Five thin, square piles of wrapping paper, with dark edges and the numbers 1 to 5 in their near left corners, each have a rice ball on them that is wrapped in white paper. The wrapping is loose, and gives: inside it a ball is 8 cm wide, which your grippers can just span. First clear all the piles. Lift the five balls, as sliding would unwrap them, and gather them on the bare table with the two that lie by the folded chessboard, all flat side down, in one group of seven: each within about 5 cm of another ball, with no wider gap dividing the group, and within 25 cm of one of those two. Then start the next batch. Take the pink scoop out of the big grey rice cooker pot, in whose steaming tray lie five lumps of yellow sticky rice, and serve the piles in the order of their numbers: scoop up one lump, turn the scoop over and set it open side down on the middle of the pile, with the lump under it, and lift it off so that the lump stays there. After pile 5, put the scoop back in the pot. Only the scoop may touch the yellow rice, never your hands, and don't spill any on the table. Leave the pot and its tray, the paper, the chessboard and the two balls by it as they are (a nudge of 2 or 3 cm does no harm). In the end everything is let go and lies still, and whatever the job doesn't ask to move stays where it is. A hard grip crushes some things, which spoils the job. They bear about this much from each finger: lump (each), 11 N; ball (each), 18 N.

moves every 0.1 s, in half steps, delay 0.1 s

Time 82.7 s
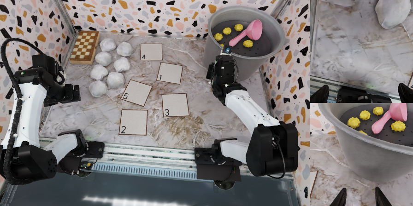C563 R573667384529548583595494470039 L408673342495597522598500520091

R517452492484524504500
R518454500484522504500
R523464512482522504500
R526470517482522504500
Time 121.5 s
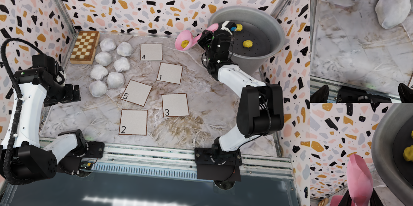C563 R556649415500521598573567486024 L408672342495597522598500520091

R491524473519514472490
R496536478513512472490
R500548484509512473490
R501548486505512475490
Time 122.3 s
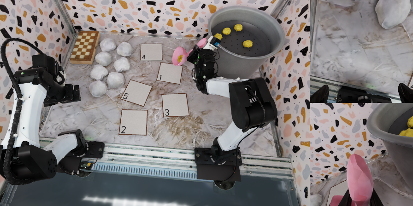C563 R550665411505519598586550486024 L408672342495597522598500520091

R505518489503506492490
R505518487501506492490
R505518487501506494490
R505516487501506494490
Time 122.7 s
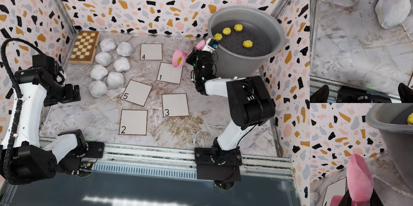C563 R549668411505520598587548486024 L408672342495597522598500520091

R503516490501506494490
R505512489501506494490
R507506489504506496490
R509502489504508496490
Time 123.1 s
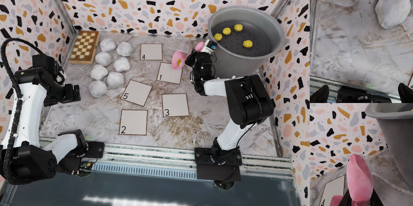C563 R549671410505521598588546486024 L408672342495597522598500520091

R509500489504508498490
R509500489504508498490
R509500491504506498490
R509500493504506498490
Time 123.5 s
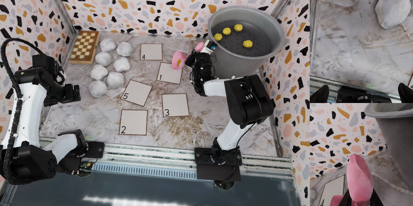C563 R549671410506521598588546485024 L408672342495597522598500520091

R506496495
R504494498
hold
hold
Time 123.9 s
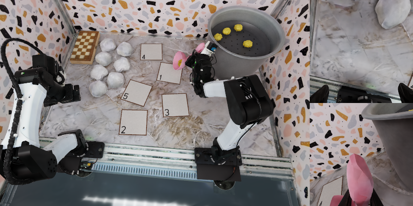C563 R550671409508519598588545484024 L408672342495597522598500520091

hold
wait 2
R498496502507500489490
R496492504514500478490
R492522503505500467490
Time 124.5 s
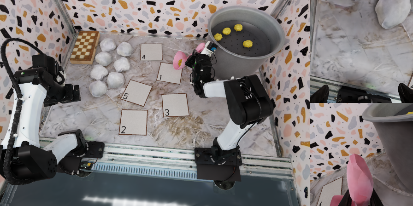C563 R550670409509517598589544484024 L408672342495597522598500520091

R490556499494500460490
R494552499491502467490
R492532499490502465490
R488506501494502462490
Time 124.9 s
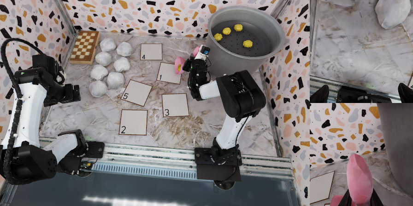C563 R548678409511518598595527485024 L408672342495597522598500520091

R480488504496502458490
R477480506495504456490
R471478509495504454490
R467480509493504454490
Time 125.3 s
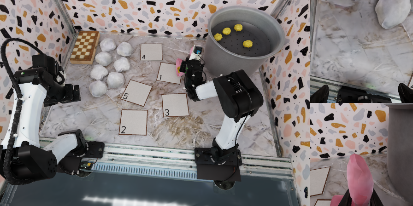C563 R544676408513517598598509485024 L408672342495597522598500520091

R463484508493504454490
R461488508491504455490
R459496508491504455490
R459498508491504453490
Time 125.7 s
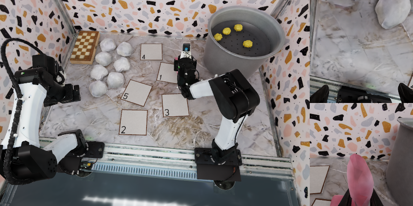C563 R536672409516514598598488486024 L408672342495597522598500520091

R459500508491506453490
R460502506491506451490
R460506506491506451490
R460508506491506451490
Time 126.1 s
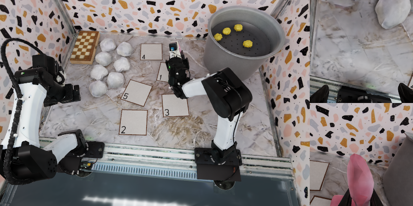C563 R528671409519511598593467486024 L408672342495597522598500520091

R458510506491506453490
R456508506493504454490
R454510507494504456490
R452510505495504456490
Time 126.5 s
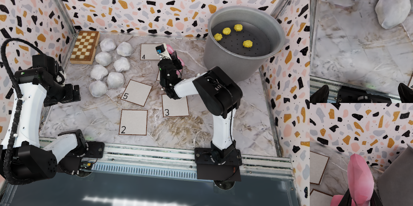C563 R521673409521510597583446488024 L408672342495597522598500520091

R454512505495504456490
R456512503495504456490
R460514502495504456490
R462514504497504456490
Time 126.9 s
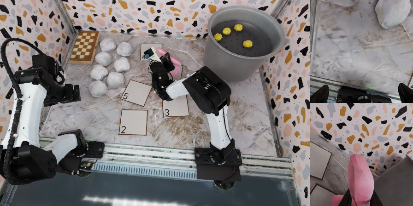C563 R513676409523508597569429490024 L408672342495597522598500520091

R462518504497504456490
R464522504497502456490
R464524506495502456490
R467524509495502456490
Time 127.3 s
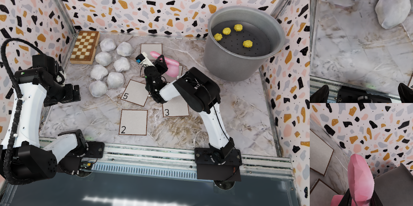C563 R507680408524505597552415491024 L408672342495597522598500520091

R467528513496502458490
R469534515496500458490
R473536515497500466490
R477534514497500472490
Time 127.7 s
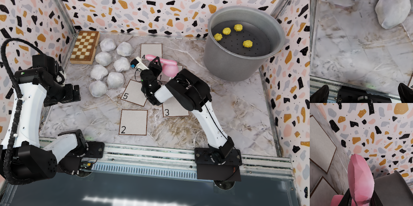C563 R502685410524502597534406493024 L408672342495597522598500520091

R483530512498500482490
R487528509499500490490
R491520507
R492514505
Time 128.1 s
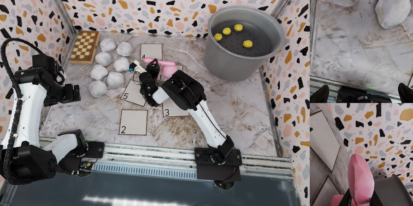C563 R500690411524501597524403494024 L408672342495597522598500520091

R492506505
R492504505
R492494505496500500490
R492482505494500501490
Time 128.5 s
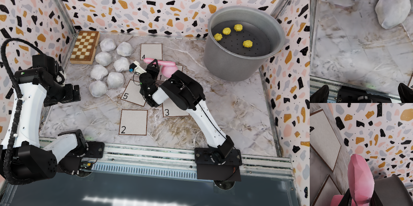C563 R500691411525500597524403494024 L408672342495597522598500520091

R500456502493498511490
R506422501496498521490
R514380501503500530490
R520362502509500533490
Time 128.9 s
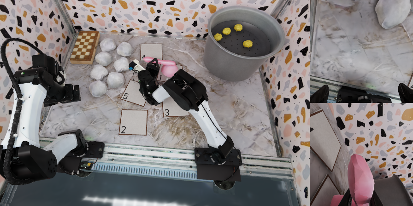C563 R500686411525503597527404496024 L408672342495597522598500520091

R516408502506500523490
R510460501499498512490
R508502503494498503490
R508512503494498499490
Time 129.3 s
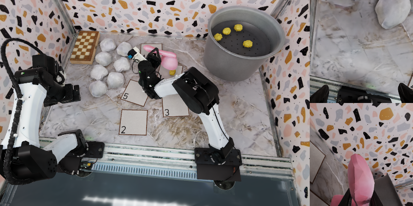C563 R501670410525501597540409490024 L408672342495597522598500520091

R508506503
R508504503
R509500505
R506496503
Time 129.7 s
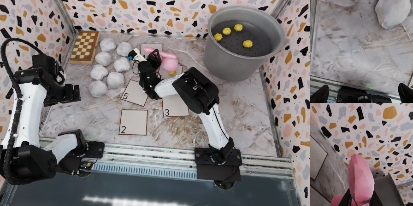C563 R501672410525502597539408492024 L408672342495597522598500520091

R504492502
R500490500
R498488500
R498488500
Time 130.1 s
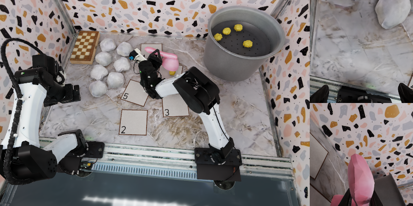C563 R502672411524503597539408493024 L408672342495597522598500520091

R498492500
R500496500
hold
hold
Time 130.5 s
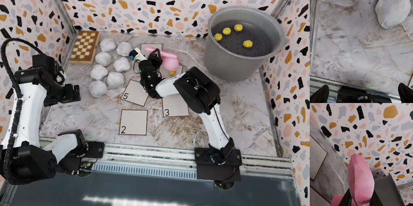C563 R502671411524503597539408493024 L408672342495597522598500520091

R510490503498504504490
R521484508497506510490
R542454516498510518490
R559430522501514526490
R573408525503516532490
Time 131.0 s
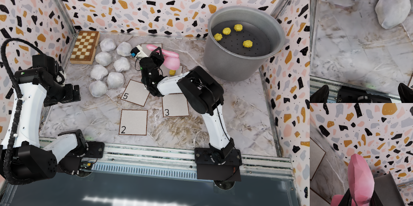C563 R506668412526505596543410493024 L408672342495597522598500520091

R575396526508516535490
R577398524508516535490
R575406522506516536490
R576412520503516534490
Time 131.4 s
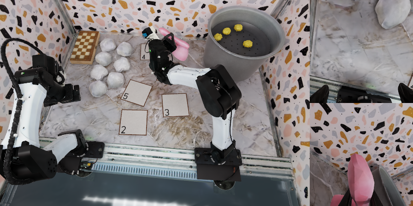C563 R519649416535505593558420482024 L408672342495597522598500520091

R578416518503514534490
R582416518503514534490
R586418515506514536490
R588420513506514538490
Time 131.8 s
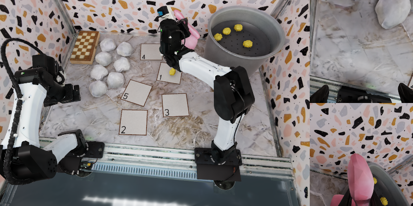C563 R533633419542507590570434473024 L408672342495597522598500520091

R590426511506514540490
R596434512508514541490
R602440514508514543490
R598466514508514541490
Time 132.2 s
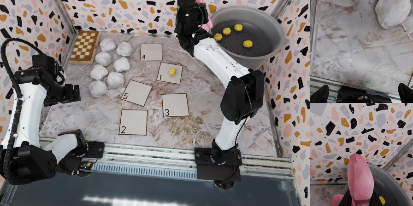C563 R550618421549510587579452462024 L408672342495597522598500520091

R588486515506512538490
R576506516503510534490
R572520519501510532490
R573528523503510530490
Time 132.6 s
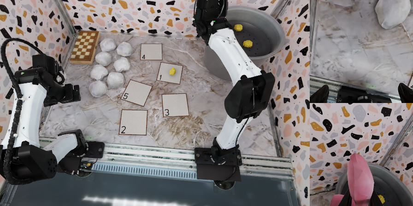C563 R566612423554515583582470452024 L408672342495597522598500520091

R573540527501510530490
R572554531499510528490
R568562535497510528490
R566568537497510528490
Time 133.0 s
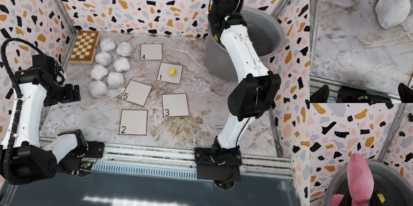C563 R581614423557520579582484445024 L408672342495597522598500520091

R566574537495510527490
R564572534495510525490
R557566530496508522490
R545556528496506519490
